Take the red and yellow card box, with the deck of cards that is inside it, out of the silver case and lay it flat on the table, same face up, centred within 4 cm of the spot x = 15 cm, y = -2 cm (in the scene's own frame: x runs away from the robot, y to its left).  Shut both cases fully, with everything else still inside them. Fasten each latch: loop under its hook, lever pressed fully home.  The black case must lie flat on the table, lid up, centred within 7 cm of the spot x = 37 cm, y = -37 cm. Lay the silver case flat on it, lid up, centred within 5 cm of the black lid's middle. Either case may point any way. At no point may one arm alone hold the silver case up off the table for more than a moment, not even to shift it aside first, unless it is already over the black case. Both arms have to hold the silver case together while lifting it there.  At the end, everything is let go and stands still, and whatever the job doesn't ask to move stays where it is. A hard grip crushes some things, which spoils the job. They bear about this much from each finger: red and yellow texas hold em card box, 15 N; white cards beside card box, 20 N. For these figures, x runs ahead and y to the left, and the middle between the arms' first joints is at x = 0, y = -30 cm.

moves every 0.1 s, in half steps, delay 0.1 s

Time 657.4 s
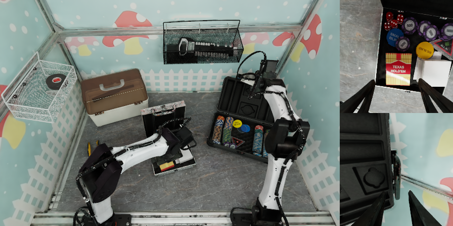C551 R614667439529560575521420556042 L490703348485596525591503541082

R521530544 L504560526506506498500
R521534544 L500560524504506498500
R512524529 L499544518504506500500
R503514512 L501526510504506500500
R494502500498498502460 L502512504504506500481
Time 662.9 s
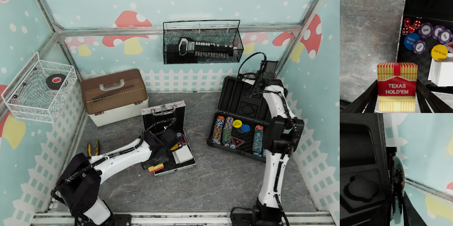C551 R618670445530558576520418554016 L476700343487595528592501539065

R476450444496502502486 L437496463
R471444434496502502486 L433500459
R465432416496502502486 L418504448
R468436428 L435502459
R466444424494502502490 L434502457
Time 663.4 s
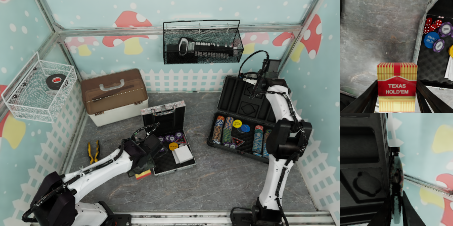C551 R615662437530557576520418553015 L463699336488595529592500540065

R466452420494502502490 L430506453
R461448411 L416508446
R466456422494502502490 L434506455
R464464421494502504490 L434512453496504502500
R462470419 L432518449494506502500
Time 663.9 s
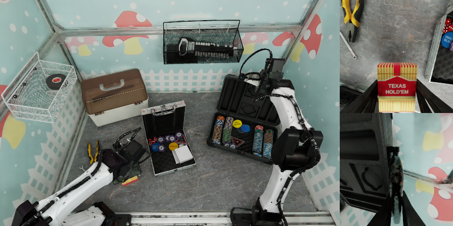C551 R611653425530558576521418554015 L451697330488595530591499541065

R457466407 L419522442494504502500
R464474425 L440516454494506502500
R462482423 L459534463492508505500
R460486421 L474552470492510503500
R455486405 L472568472494508502500
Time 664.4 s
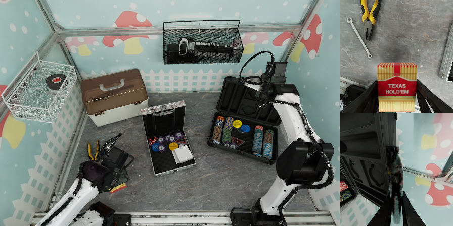C551 R606649412530558576521419554015 L439700322487595529591499542065

R450492400 L483572483498506500500
R450498402 L496568498504506498500
R453504405 L504570506504506496500
R453510409 L505558510506504496500
R453516413 L505546510506502496500
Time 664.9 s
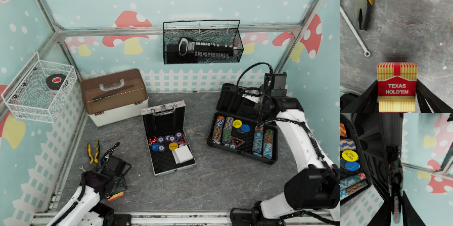C551 R599648394531559575521419555015 L436713318486596526592503539065

R453520417 L507536512506502496500
R454526421 L505526510506500496500
R454530427 L502518506
R457532431 L502512504
R467518458506498502490 L500512500
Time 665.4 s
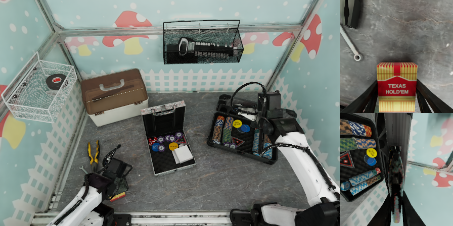C551 R593655375532561573522420557015 L436717320487595528592501539065

R467520464506498502490 L500512496500500498516
R467524464508496501490 L500512494500500498516
R462534455510496501490 L500510494498500498510
R462542455510496501490 L500508494
R465542461512496501490 L500504498
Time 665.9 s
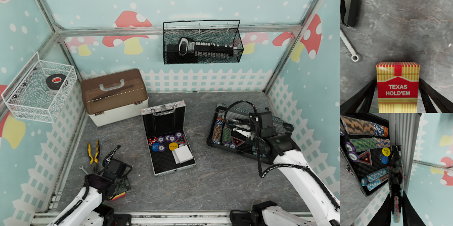C551 R588665363532563571523422559015 L436719320488595528592500539081

R467538466514496499490
R470536476518496499490 L502480498504502502500
R473530484520496498490 L502456498508504503500
R475526486522496498490 L502436498510504505500
R480498498522494498490 L498442502510500505500
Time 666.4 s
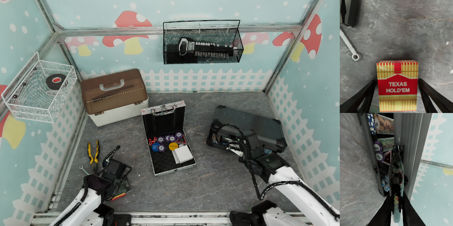C551 R583683352532565568524424561015 L437716320489595530593499537081

R480504500520494498490 L499442508509498507460
R480518498518494501490 L503446508507496510460
R479540494516494501490 L509432515511498509476
R480536498514494501490 L520424527515498509495
R482524501512494501490 L525422534517496509500
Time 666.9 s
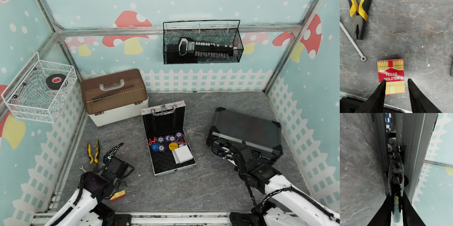C551 R582695348533563571522422559015 L440706322489592537595498533039

R485504509512494501490 L518438529513494509500
R485500511512494501490 L523442534515492507500
R485498511510494501490 L529440540515492507500
R485492511510494501490 L529446538515494507500
R485488511510494501490 L533440544516494505500
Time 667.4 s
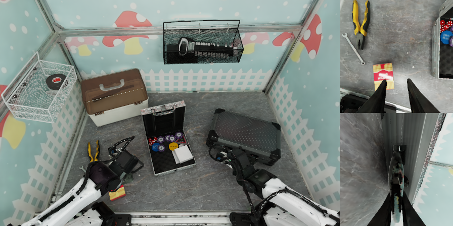C551 R582700347533561572522421557015 L447695328487589543595499530038

R485488511508494503490 L536440545518494505500
R485488511508494503490 L533442542518496505500
R485488511508494503531 L538438545518496505500
R485488511508494503531 L538438547518496505500
R489488511506496502523 L533442542516496505500
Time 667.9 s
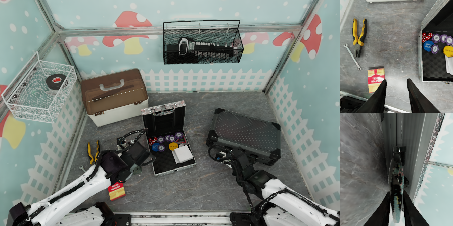C551 R581700348531560573522420556032 L455687335485586548596500529038

R500492504 L535440543516496505500
R504496500 L540438545519498507500
R506498500 L533444540517498507500
R494476470 L539440543517498507500
R481454441 L542434547519498507500
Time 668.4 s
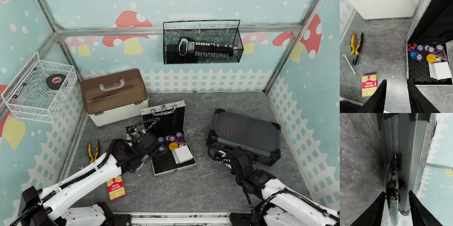C551 R579699349529559575522419555044 L464678343485582555596500527038

R486456447512526529500 L552426554521498506500
R510470467523558558500 L552426552521500506500
R533496481519564559500 L535442537517498507500
R527498488525570570500 L531444538515500509500
R520494494533576584500 L533442542515500511500
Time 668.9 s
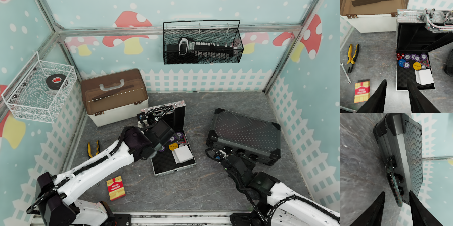C551 R574694342526558577547423543044 L474668353485577562597498526038

R514494497530566574500 L531448538515500511500
R514492499532570582500 L530448546515502511500
R512492499537576589500 L524448552513502511500
R512492499530566576500 L520452549513502509500
R512494499530568578500 L510456555511500509500
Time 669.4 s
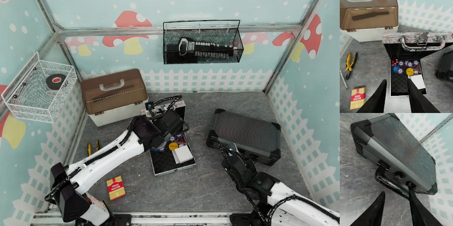C551 R575694342527558577588453505044 L482659361485573567597498524038

R512492499532568578500 L498462558509500509500
R510492499532566576500 L499462564509498507500
R512482505520548555500 L496468556507500508500
R517476509509532533500 L498476546504500506500
R515470511501520518500 L497480540
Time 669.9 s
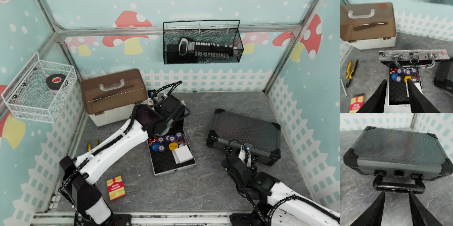C551 R576693342528559576595494470044 L482654371483570569597500524038

R511474509497512510500 L499484534
R506482506494506506500 L500486528
R508488503492504503500 L502488526
R508488503492502501500 L504488526
R508486503492502501500 L504488528
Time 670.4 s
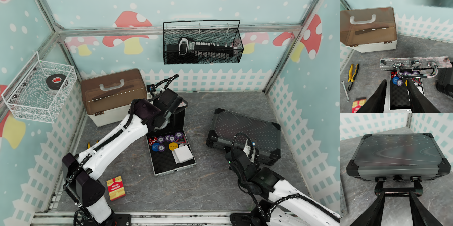C551 R577689344528560575593502464044 L480652376481570569597502524038

R508484503492502501500 L504488526
R508488501494502498500 L506488522
R506494500 L507488515
R506496498 L509490511
R506496498 L509490511
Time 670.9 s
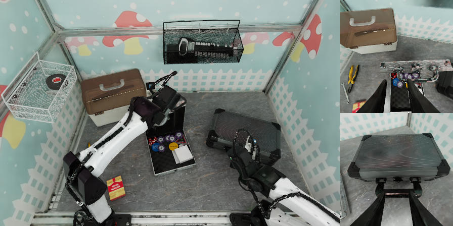C551 R577688345527562573593502464044 L480652378481570569597503523038

R506496498 L509490511
R506496500 L507490512
R506496500 L505494508
R504498500 L502496506
L500498504
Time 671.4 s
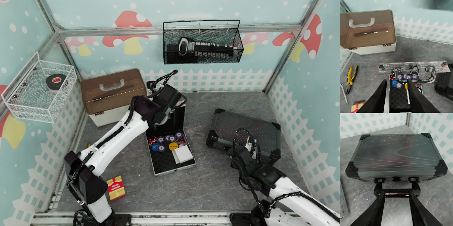C551 R578688345528563572593501463044 L481651379482570570597502523038

hold
hold
hold
L493518515486500497500
L488538529471502494500
L489548533471502494500
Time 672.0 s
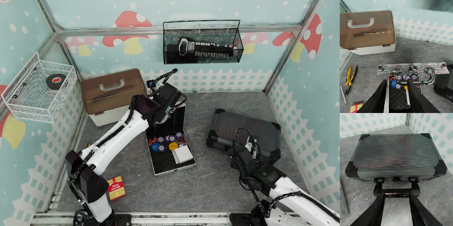C551 R578688345529563572593500463044 L480651381483571569597500524038

L493554519476504496500
L504540498484506499500
L507522489490506499500
L505516490492504499495
L503516490492504501495
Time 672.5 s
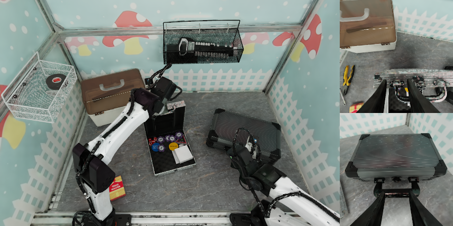C551 R578688345529563572593500463044 L479656386484577562597500525038

L501516492492504501490
L501514492494502500490
L499514492494502500490
L497514492494500502490
L498508494496500502490
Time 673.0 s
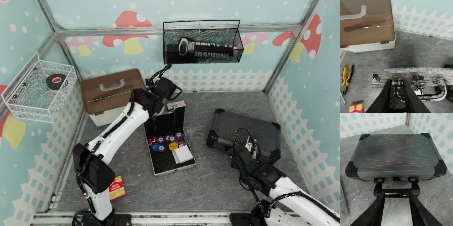C551 R578688345529563572593500463044 L479658386485578561597500523020

L498504496498500500491
L500502498500500500493
L500502498500500500495
L500502498500500500495
R503522512494498502500 L503502484500500500505
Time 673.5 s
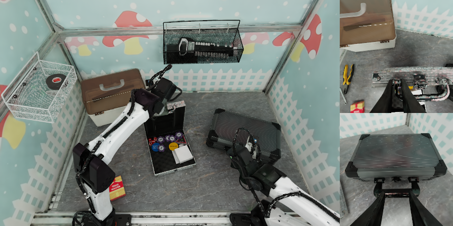C551 R578688345528563572593500463044 L479658385485578560597501523014

R508546523488496505500 L508504469
R503560516490496505500 L514508443502500502500
R492566499492492503500 L518512420504500504500
R485556487496492502500 L520512416
R485544485500494502500 L519520410500500502500
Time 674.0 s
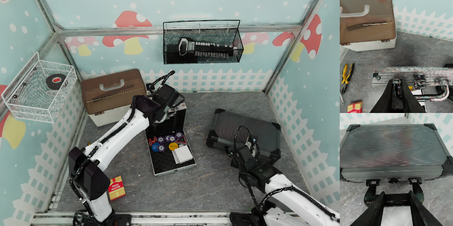C551 R580695347529567568592499462044 L481658380484574565597500524014

R487544483 L519528410
R490548481 L521534402498502502500
R497550484 L523544402498502502500
R503552490 L521552408500500502500
R506552494 L521556410
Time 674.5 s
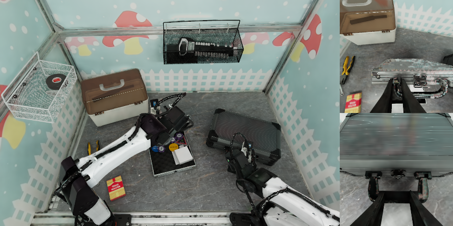C551 R577702345526568569594500466044 L485663364483570569597500524014

R508548501 L520564418498500500500
R509544509 L518570422498500500500
R509542515 L518574426498500500500
R512536521 L517576434500500500500
R510532525 L516574443504498500500
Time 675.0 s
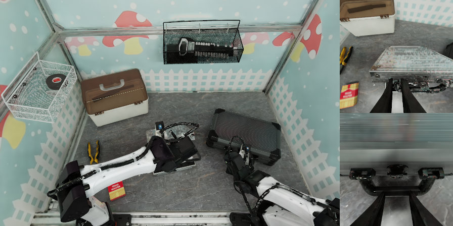C551 R579710346528568568593499463044 L489675348482569571597501523014

R508526525 L514568451
R503520514 L513570459506498500500
R500514504 L511574463506498500500
R500510498 L510566471506498500500
R486494475 L510568477508498501500
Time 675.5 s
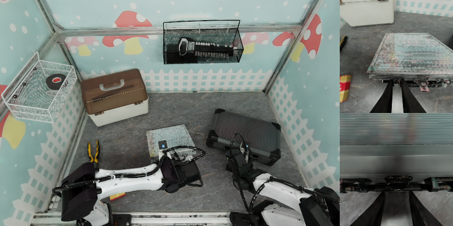C551 R580713351527567569593500464044 L491690338482567572597501522014

R470478454 L511570481508498501500
R477480456 L507550487508498499500
R472482480496502500516 L505540492506498500500
R476494500490504499516 L506526496506500500500
R465494509490500499509 L506526496506500500500
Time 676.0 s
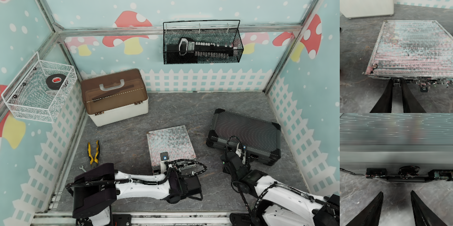C551 R573708348522567571595502468056 L491702335482565574597501523014

R469492516494498500500 L504524498506500502500
R477496518496498500500 L502516500506498502500
R485502515496498500500 L502510500506498502500
R487502515496496500500 L502506500506500502500
R487500513496496502500 L500504500506500502500
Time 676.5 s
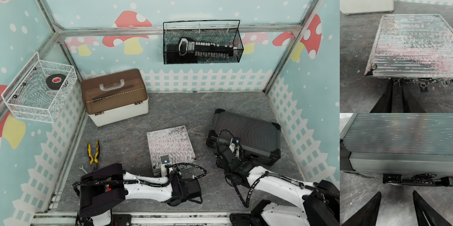C551 R567706352521569569595501469060 L492707334481564574597501523014

R487500513 L500502502506500502500
R491502509 L500504502506500502500
R494504502 L500508502506500502500
R498504500 L500510502508500503500
R500504498 L500506502506500504500
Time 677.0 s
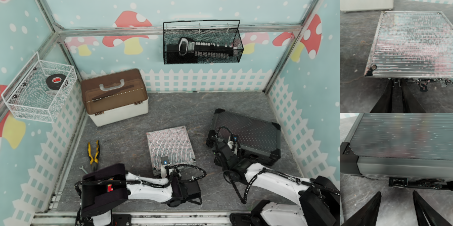C551 R565706354520570569596502471060 L492709334482564575597500523014

R500504498 L500504502506500504500
R500504498 L500504500
R500504498 L500504500
L500504500
L500504502
L500504500
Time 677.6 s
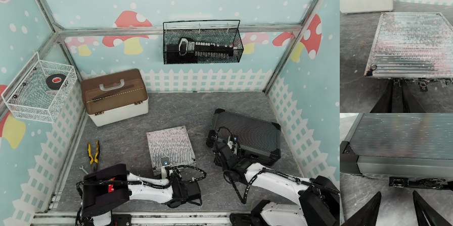C551 R565706354520570568596502471060 L492709334482562576597501523014

L500504500
L500504500
L500504500
L500504500
L500504498
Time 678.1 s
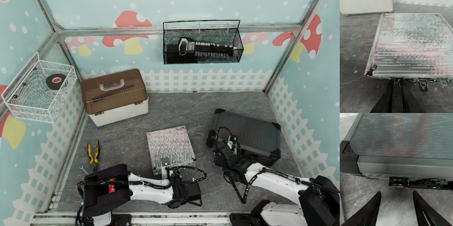C551 R565706354520570568596502471060 L492709334482561577597501523014

L500504498
R509498513500504500500 L474506506498502500490
R516494527500510500500 L449506512496504500490
R517494535500512500500 L427506518492506501490
R509490537500510500500 L415506521488506501490
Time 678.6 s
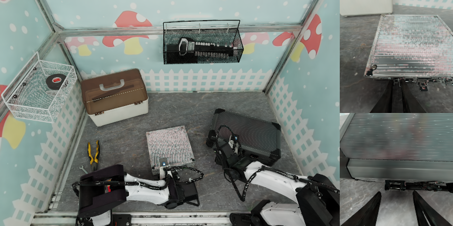C551 R567707356523571567595500467060 L489709335484560578598500520014

R500490526502506502460 L419506518486506501490
R499492514502502502460 L427506516484510501490
R496494506502500502460 L433504513484512501490
R498494504502500500467 L433504513484514501490
R498494504502500500467 L433502511486514501490
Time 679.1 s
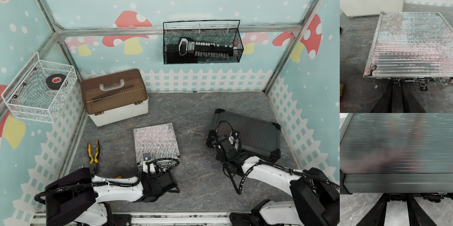C551 R568706359525571566593500464034 L472709340486563576598500519014

R500494504502500500467 L433502509486516501490
R494494504500498502490 L435502509488516503490
R488496503498496506490 L434502507488516503490
R466496505499490512490 L434500507488516503490
R446496504498484520490 L434500503488516503490
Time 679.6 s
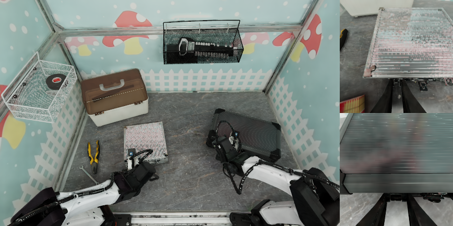C551 R568706359525571566593500464034 L457710343489567573599500515014

R424494506498478526490 L436504499486518503490
R404490507498474532490 L442504496486522501490
R392488504500472532490 L467504492488520501490
R382488501500470532490 L491506491490518503490
R369486498500468532490 L509504491494516500490
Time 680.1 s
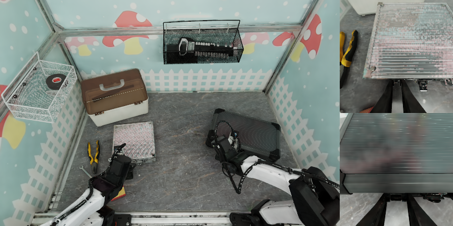C551 R567706359525571565593500464034 L443710344492571570599500512014

R359484497500464532490 L512500493496514500490
R347482494501462534490 L513500493496514500490
R337482493503460534490 L513502493496514500490
R355482495503462534490 L512504493494514502490
R349480496501462534490 L512504493494512502490
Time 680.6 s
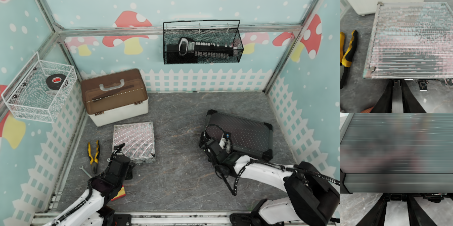C551 R557706357522571567595500468034 L443710344493571570599500510014

R341478492501460534490 L510504493496510502490
R355478497501464534490 L506502496498506500490
R343476492503462536490 L504500498
R330474487503458536490
R345474490501462536490
